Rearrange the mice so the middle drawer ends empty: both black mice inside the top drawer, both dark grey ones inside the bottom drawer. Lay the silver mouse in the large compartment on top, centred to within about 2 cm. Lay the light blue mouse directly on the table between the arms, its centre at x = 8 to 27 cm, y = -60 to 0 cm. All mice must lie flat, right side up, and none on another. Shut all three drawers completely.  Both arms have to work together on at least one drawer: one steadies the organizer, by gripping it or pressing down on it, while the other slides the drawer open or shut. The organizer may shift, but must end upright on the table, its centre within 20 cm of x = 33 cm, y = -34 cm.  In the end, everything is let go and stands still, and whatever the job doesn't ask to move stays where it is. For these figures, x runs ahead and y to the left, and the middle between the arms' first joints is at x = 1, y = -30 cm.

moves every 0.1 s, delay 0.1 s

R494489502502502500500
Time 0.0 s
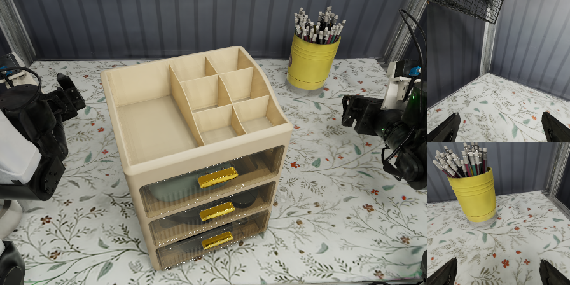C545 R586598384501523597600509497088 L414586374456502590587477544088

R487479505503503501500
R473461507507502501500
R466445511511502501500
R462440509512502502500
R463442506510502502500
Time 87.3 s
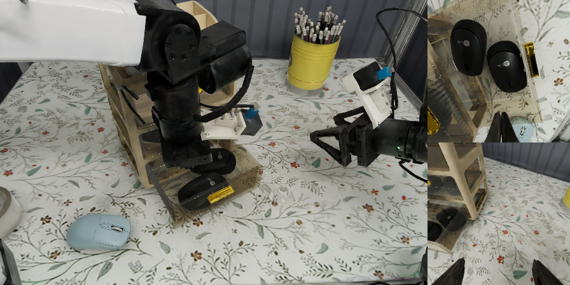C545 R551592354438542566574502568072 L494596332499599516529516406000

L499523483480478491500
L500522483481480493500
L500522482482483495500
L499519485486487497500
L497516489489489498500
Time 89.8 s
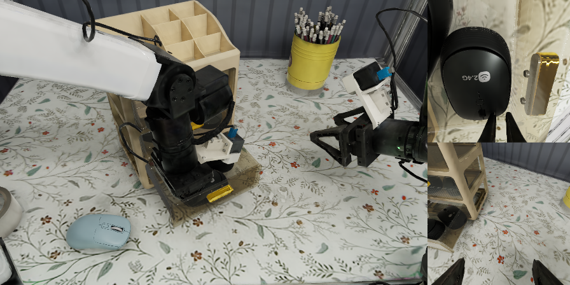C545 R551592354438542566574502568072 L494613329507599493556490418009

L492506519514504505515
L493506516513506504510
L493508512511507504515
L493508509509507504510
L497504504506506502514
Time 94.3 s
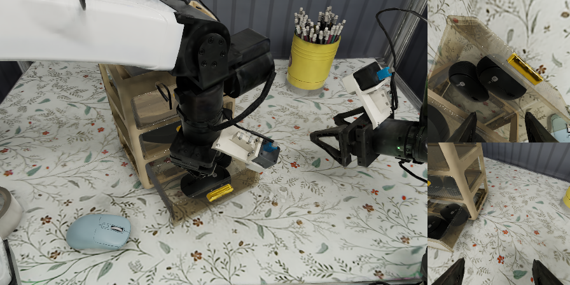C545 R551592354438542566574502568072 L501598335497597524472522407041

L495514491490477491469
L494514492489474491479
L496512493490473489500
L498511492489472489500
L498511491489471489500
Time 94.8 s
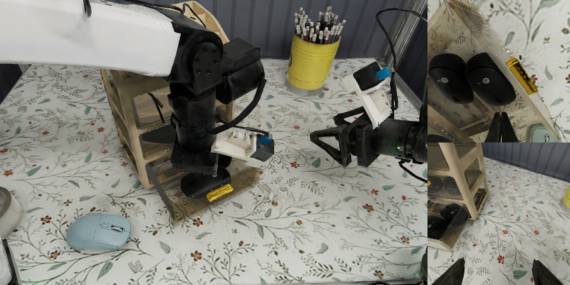C545 R551592354438542566574502568072 L499603334498599514497514401000

L498509491489470489500
L497509490488470490500
L499507488488471491500
L501503488489473491500
L502502491491474492500
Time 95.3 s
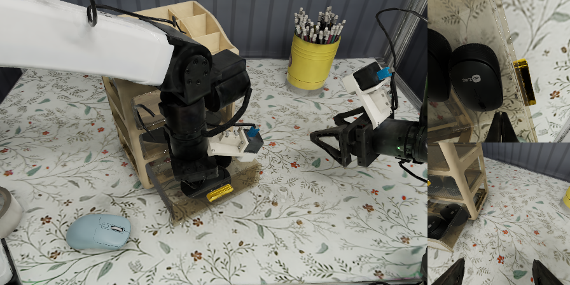C545 R551592354438542566574502568072 L497607332502600502530501405000

L500502494492474493500
L498502496494479494500
L497503496495485495500
L498501496496490495500
L499499497498493496500
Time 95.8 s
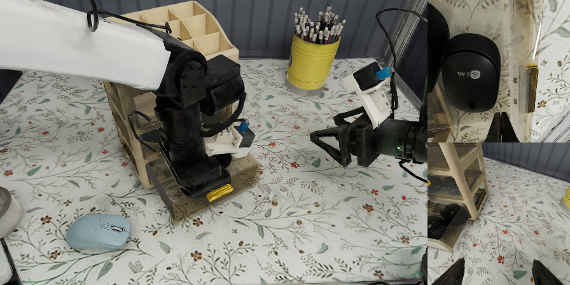C545 R551592354438542566574502568072 L496610330505600496550494414000

L499497498499495496500
L499497498499496496500
L499498498499497496500
L499498498499497496500
L499498499499498497500
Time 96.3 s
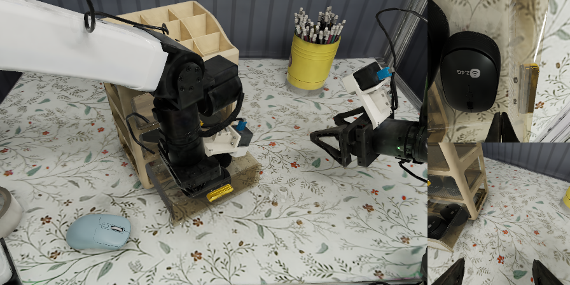C545 R551592354438542566574502568072 L496610330507600495553492415000

hold
L502508501
L502518501
L501523501
L502524501
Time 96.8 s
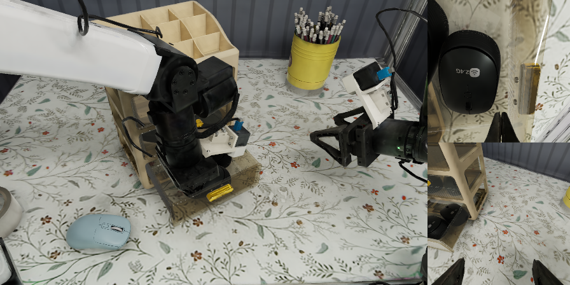C545 R551592354438542566574502568072 L496611330510599495554490416000

L501524501
L500523500
L499518500
L499513500499501503500
L500506501500500502500
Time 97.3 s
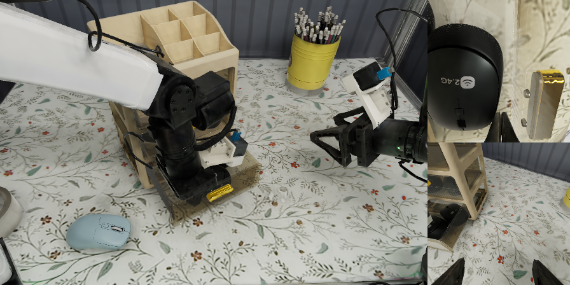C545 R551592354438542566574502568072 L496616329511599495554490416000

L500502501500500501500
L500502503502501501500
L499503506504503502500
L496503508507503502514
L492503510510503503509
L489502510511503505506
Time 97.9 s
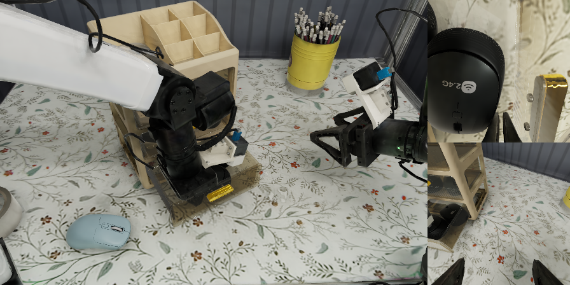C545 R551592354438542566574502568072 L496616330512599497554491416007

L488499509510502506500
L487500508508501509510
L484503506506500513510
L482503506505500515515
L483502507505499516510
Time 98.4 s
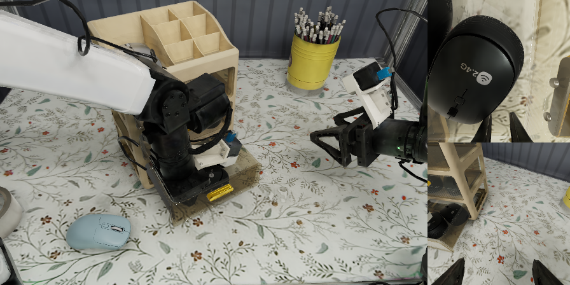C545 R551592354438542566574502568072 L492617331505600504555500416020

L487500508505499514514
L488500509505500514510
L492500508504501510514
L496499505502503506508
L500497503501504503500
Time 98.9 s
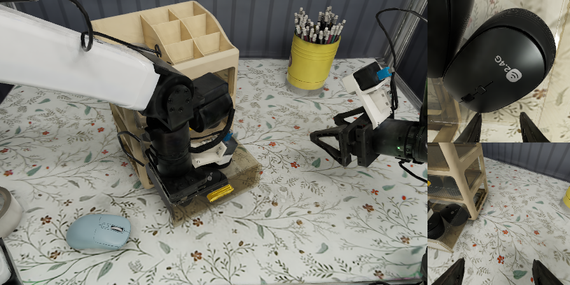C545 R551592354438542566574502568072 L489615333496600508556508418042

L502496501499504501500
L503494500499505501492
L504493499498505500492
L505492498498506500486
L505492497498506500490
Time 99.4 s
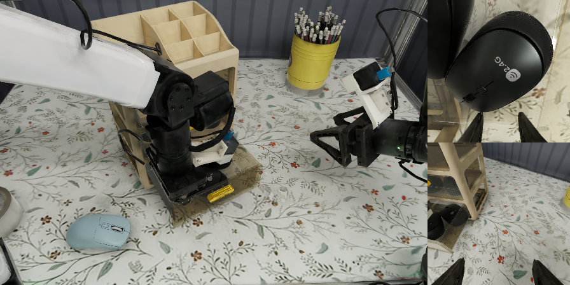C545 R551592354438542566574502568072 L489615333497600507555507416034

L503492499500506501487
L501493501502507503492
L502490504505512504495
L503486506508517505500
L506481508510522506500
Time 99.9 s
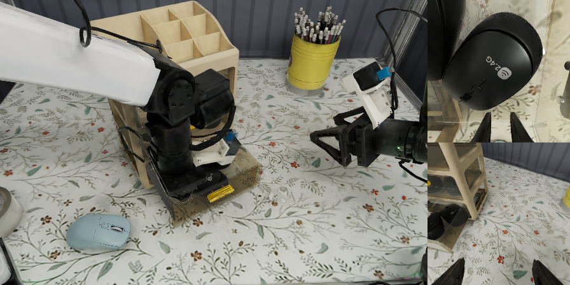C545 R551592354438542566574502568072 L490614332497600506550507414018

L507478509512526508500
L507477510512527509500
L505477509512527510500
L505477510512527510500
L506477510513526510500
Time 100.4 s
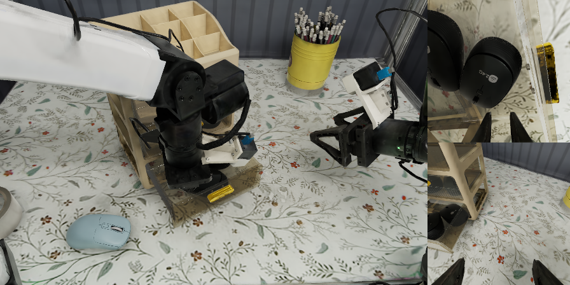C545 R551592354438542566574502568072 L494608333495598518524518405018

L507476511513526511500
L507477511514526511500
L505480510512525512540
L502483508510523513540
L503484507508518510540
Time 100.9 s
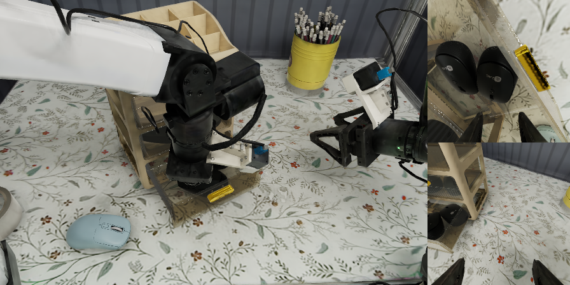C545 R551592354438542566574502568072 L497602335493595530494530405047

L505485506507514508523
L504489505506509506513
L502491504505506505500
L501494503504504504500
L501494503503503504500
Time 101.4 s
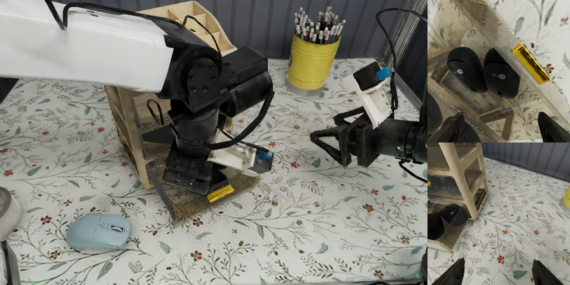C545 R551592354438542566574502568072 L498600335492593535481534408080

L501495503503503503500
L501495503503503503500
L501496502502502503500
L501498502502502502500
hold
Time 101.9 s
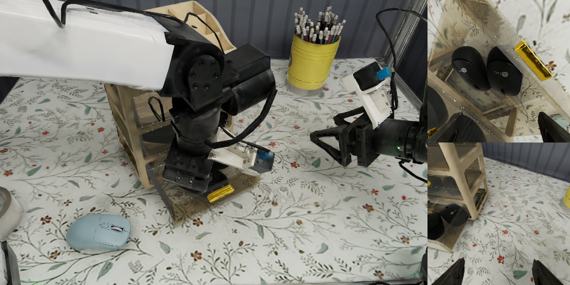C545 R551592354438542566574502568072 L498598336492592538478536409080

L499503500
L499503500
L499504499
L499504499
L500503499
L499503499
L499503499
L499503499
L499503499
L500502499
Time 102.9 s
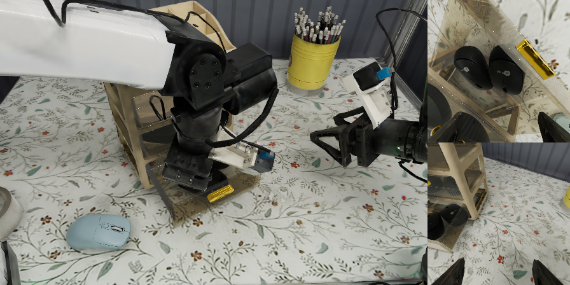C545 R551592354438542566574502568072 L498598336491592539477536410080

hold
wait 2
L501504500495505503500
L502508501490510506500
L503511502485515508500
L505509503484517508500
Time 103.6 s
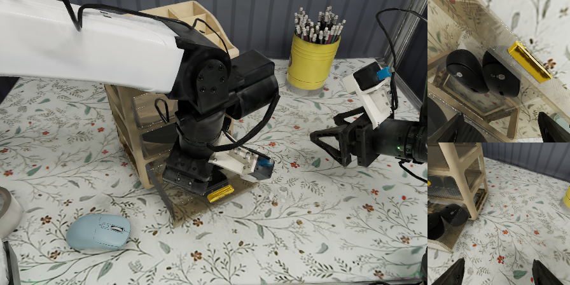C545 R551592354438542566574502568072 L498601335489593535470530409080

L504507503483519508500
L503507500482520508500
L503509498481521508500
L501510497480522508500
L500508497482519507500
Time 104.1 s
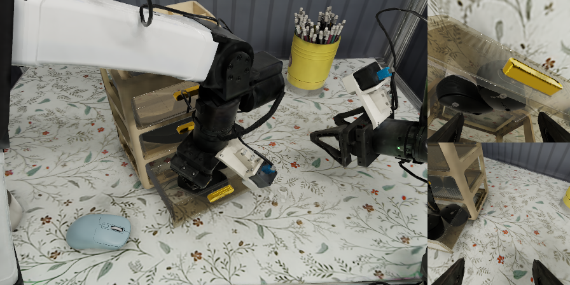C545 R551592354438542566574502568072 L502607338485597520449510415080

L499505497484515505500
L498500496488510503500
L497496495492505502500
L496495495494502501500
L496495496495501501500
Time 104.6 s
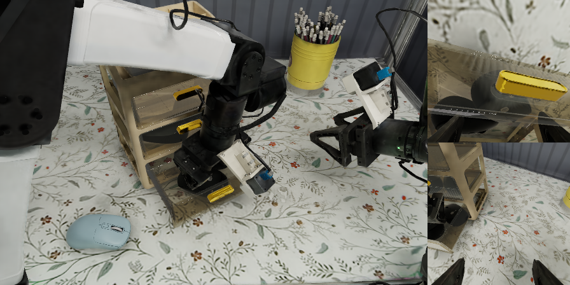C545 R551592354438542566574502568072 L503610338482598511436497423080

L497495497496500500500
L497495497496500500500
L498496498497500500500
L498497498
L499506499
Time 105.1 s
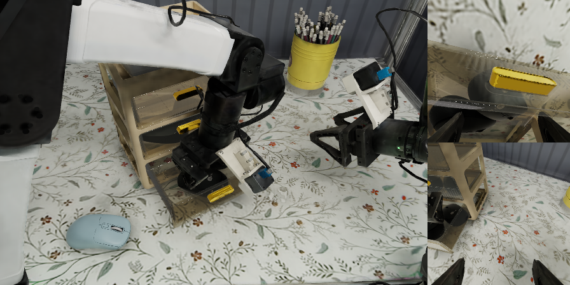C545 R551592354438542566574502568072 L502609337482598508436494424080

L499514501500500498500
L499516502500500497500
L498516502501500496500
L500513501501501494500
L501512499501502492500
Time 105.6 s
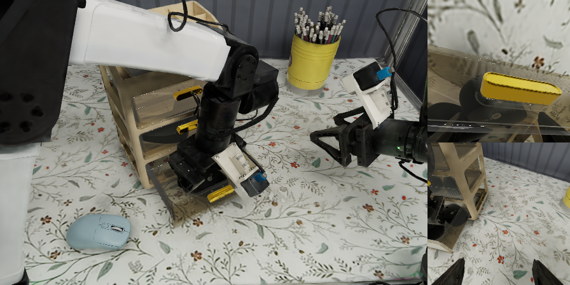C545 R551592354438542566574502568072 L500613337483598505436493424080

L500509496500502491500
L500504496500502491500
L501501497501501491500
L501502496501501493500
L500502494500502494500
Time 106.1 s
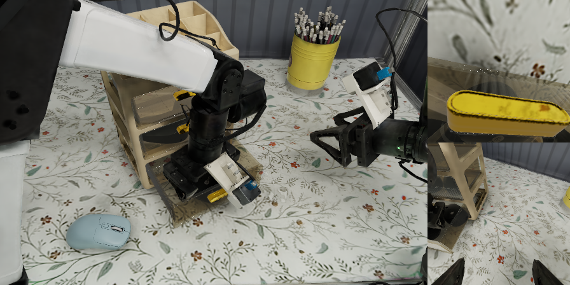C545 R551592354438542566574502568072 L499617335488599503434495425080

L498502493499502495495
L495502491498501496495
L493501491498501497500
L493501491
L494501492
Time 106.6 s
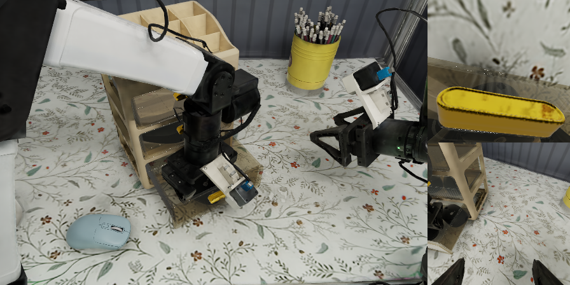C545 R551592354438542566574502568072 L499618335493600503433498426076

L495500493
L495500493
L495501493
L496500494
L498500497
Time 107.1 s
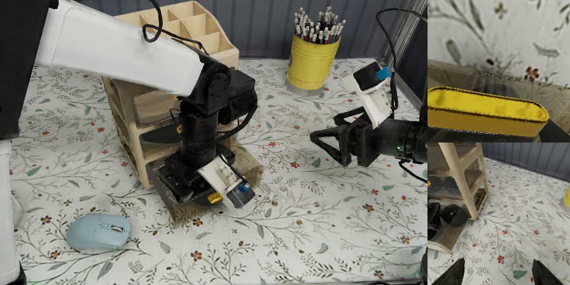C545 R551592354438542566574502568072 L498618334494600502433498426075

L499500498500500500491
L499500498500500500491
L500500499500500500495
hold
hold
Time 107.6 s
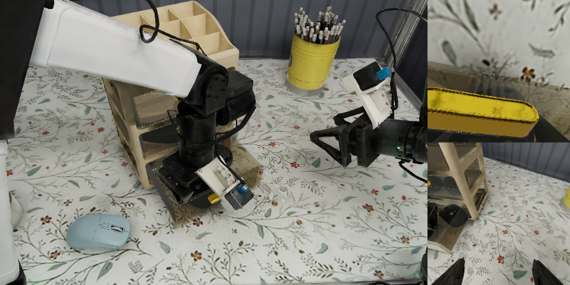C545 R551592354438542566574502568072 L497618333494600502433498426067

hold
hold
hold
L500500501500499500485
L500500501500499500485
L500500500500500500487
L501500500500500500487
L500500500500500500487
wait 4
L499490502505494503490
L498479504511488505490
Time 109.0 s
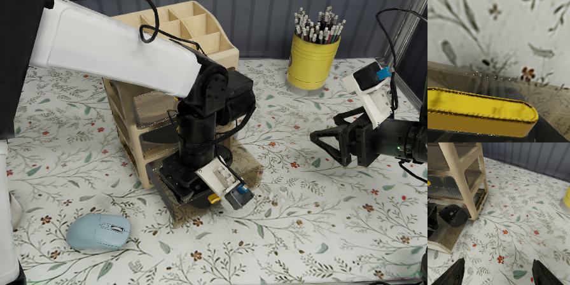C545 R551592354438542566574502568072 L497618333494600502433498426065

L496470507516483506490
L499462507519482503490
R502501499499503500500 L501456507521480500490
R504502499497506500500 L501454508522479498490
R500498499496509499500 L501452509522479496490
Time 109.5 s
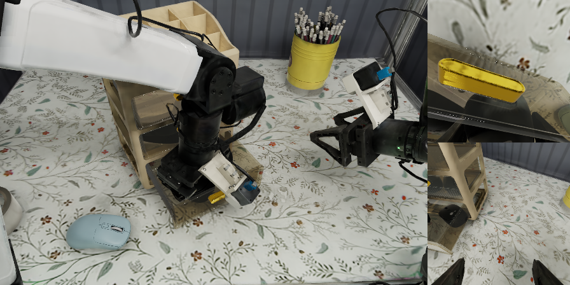C545 R552592355439542567574502567072 L496610332485598514447504416065

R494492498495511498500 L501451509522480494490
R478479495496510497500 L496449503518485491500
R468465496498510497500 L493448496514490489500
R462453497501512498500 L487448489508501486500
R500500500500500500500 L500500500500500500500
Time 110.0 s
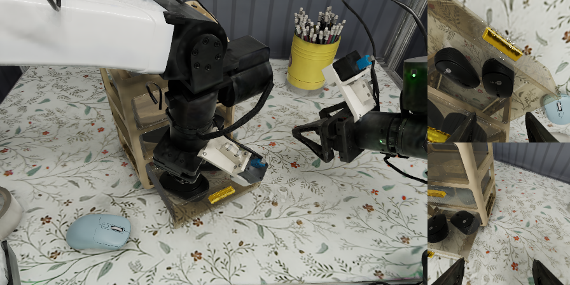C545 R542587351440545566575501566072 L495596331487595527462521410052

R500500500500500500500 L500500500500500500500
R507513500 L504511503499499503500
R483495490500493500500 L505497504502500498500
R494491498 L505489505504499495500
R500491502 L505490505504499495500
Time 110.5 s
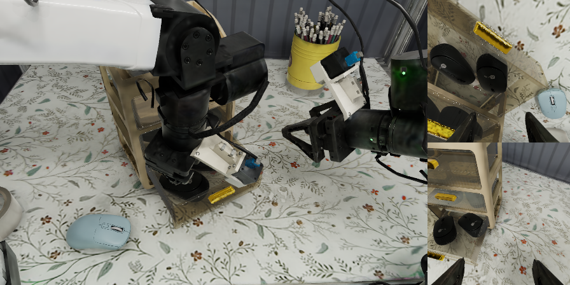C545 R537585349439546565573501568072 L493594329487596526462519410052

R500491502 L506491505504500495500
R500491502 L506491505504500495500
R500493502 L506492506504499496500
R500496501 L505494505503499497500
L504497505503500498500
